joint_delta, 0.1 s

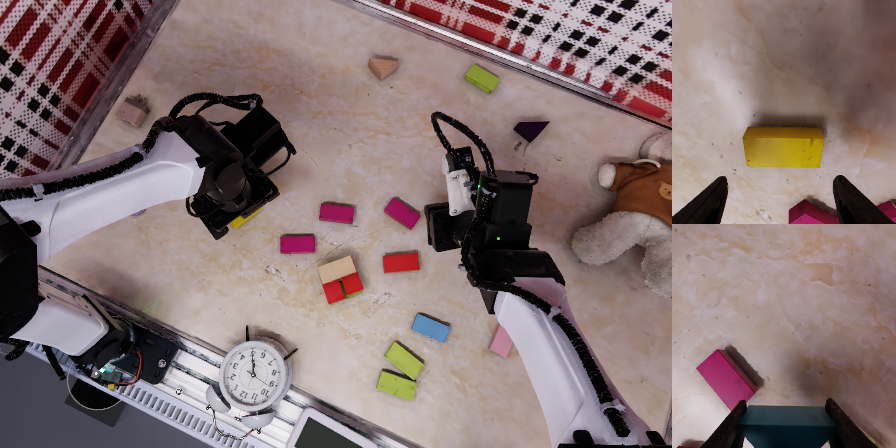R joints 24 109 68 -15 -8 -10, 417 -99 64, 45 34 -83, 59 -81 -1, 57. L joints -20 100 62 -53 -1 -83, 275 210 46, -3 2 -100, 90 -44 -3, 75. Camera 162 -9 766, 21 9 -97, 42 -91 1

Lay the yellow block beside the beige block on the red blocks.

R500500500500500500496 L515490486521505516499
